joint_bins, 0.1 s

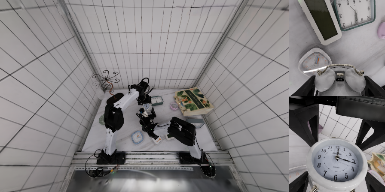R joints 61 123 59 50 68 -14, 355 24 125, 99 -12 -8, -7 -88 47, 93. L joints -29 123 116 -66 14 -29, 404 37 154, 13 -35 -93, -6 -93 35, 76. Camera -54 60 800, 65 0 -76, 0 -100 0

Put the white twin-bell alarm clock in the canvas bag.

128 128 128 127 129 128 244 128 128 128 128 127 128 95
